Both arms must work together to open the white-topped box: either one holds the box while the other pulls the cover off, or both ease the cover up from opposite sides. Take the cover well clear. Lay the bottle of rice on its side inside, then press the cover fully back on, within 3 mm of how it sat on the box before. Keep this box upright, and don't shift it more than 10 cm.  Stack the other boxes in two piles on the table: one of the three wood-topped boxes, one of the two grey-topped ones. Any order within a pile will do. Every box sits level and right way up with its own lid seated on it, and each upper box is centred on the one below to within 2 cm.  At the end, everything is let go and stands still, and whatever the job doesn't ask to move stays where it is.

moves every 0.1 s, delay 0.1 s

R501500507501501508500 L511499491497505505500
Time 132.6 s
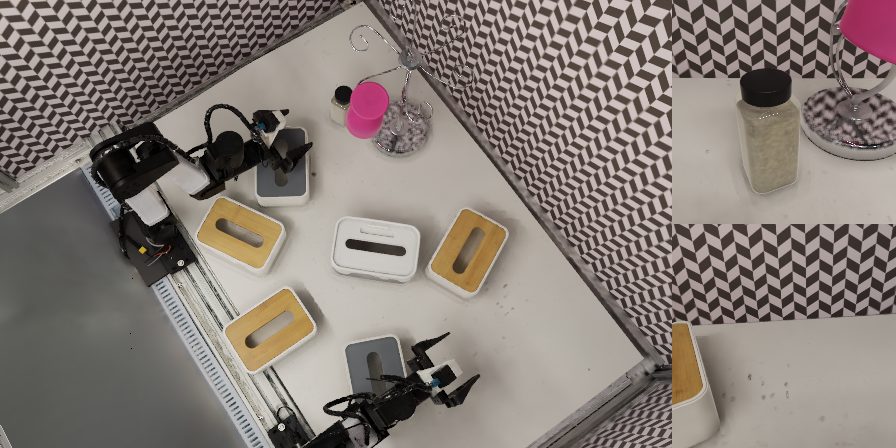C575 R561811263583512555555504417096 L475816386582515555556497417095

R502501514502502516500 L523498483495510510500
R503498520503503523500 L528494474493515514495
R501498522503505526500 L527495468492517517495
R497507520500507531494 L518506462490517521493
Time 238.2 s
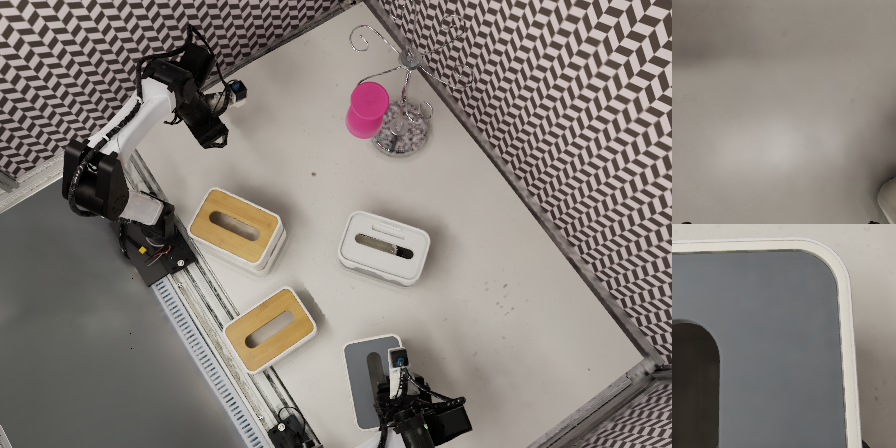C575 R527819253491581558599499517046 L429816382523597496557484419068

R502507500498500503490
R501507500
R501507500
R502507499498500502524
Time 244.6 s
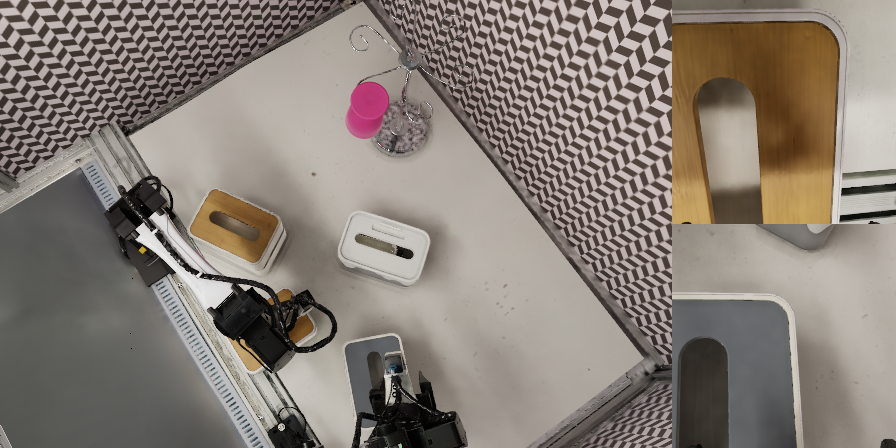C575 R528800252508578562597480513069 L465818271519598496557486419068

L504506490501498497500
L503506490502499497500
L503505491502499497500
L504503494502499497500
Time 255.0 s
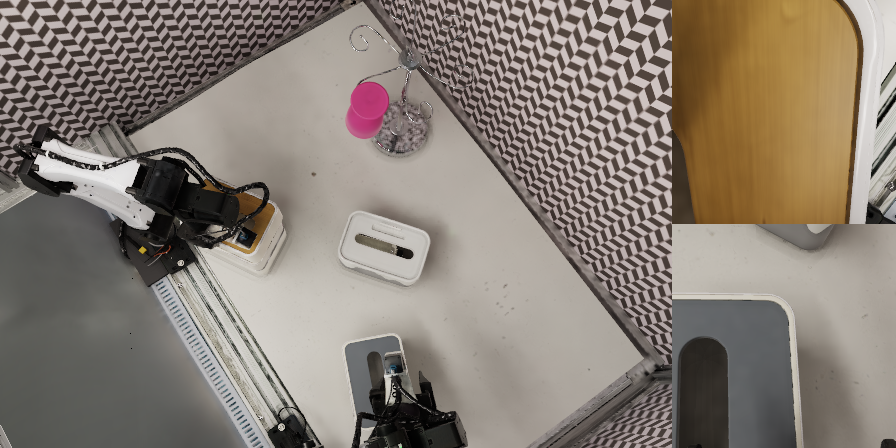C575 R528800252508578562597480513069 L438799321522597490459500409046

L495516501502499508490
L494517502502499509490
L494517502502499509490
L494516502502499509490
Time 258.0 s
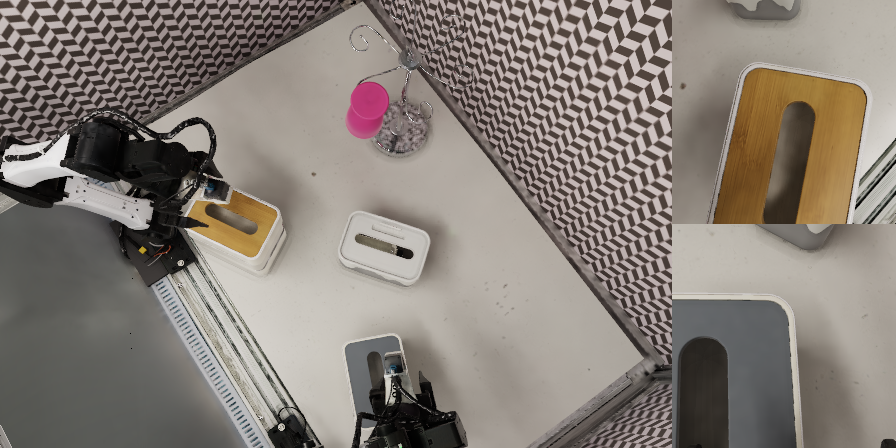C575 R528800252508578562597480513069 L438767330557582493480505402093

L501476509500495493500
L501495502
L502498501
L504496500
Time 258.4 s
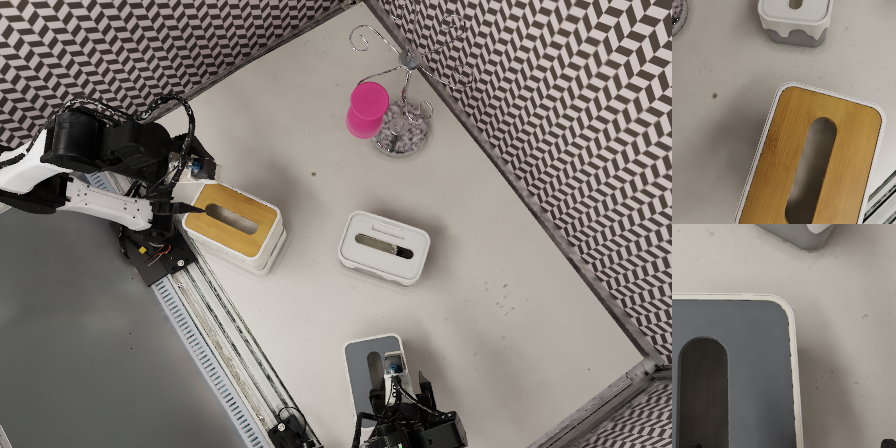C575 R528800252508578562597480513069 L438759333563578497488506401094

L504496500
L504496500
L504496500
L503496500
L503496499
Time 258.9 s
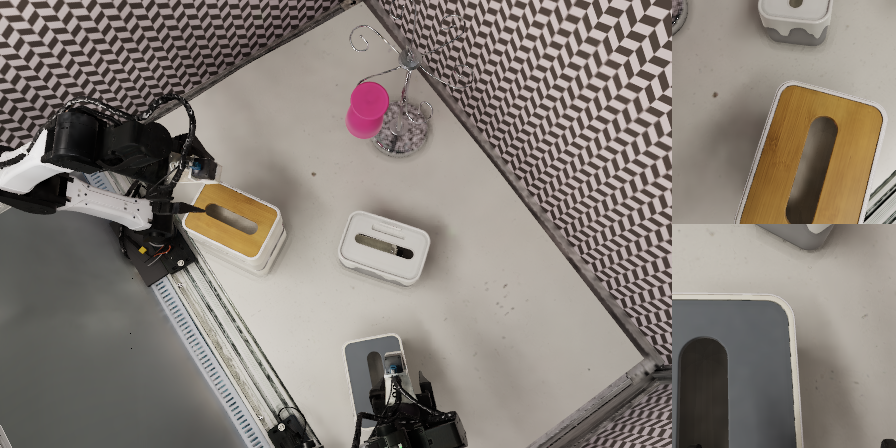C575 R528800252508578562597480513069 L438760333562578497488507401094

L503496499
L502497499
L501497499
L501498500
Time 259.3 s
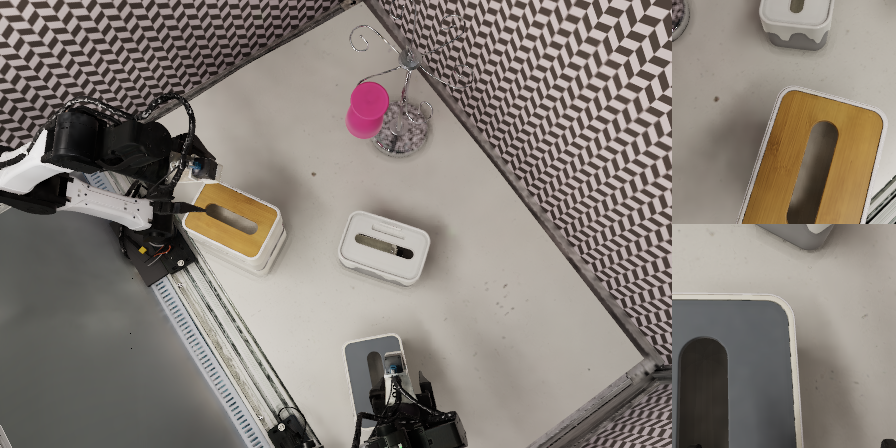C575 R528800252508578562597480513069 L438759333563577497488507401094

hold
hold
hold
hold
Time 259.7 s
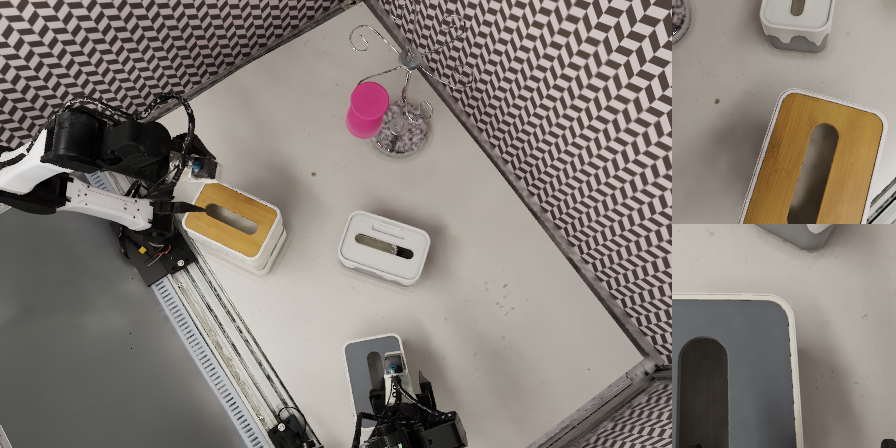C575 R528800252508578562597480513069 L439759333564577497488507401094

hold
hold
hold
hold
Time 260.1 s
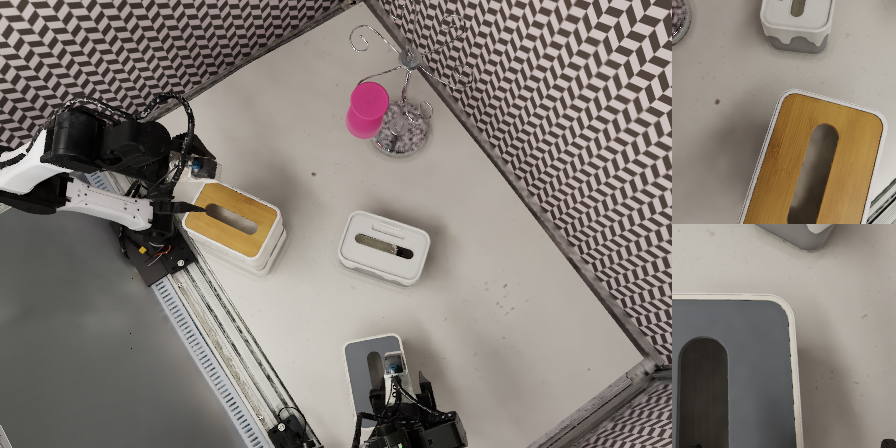C575 R528800252508578562597480513069 L439759333564577497488507401094

hold
hold
hold
hold
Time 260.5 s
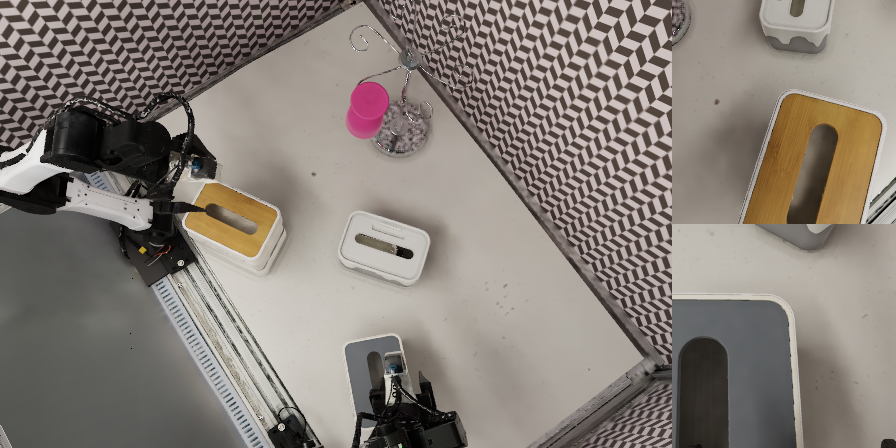C575 R528800252508578562597480513069 L439759333564577497488507401094

done
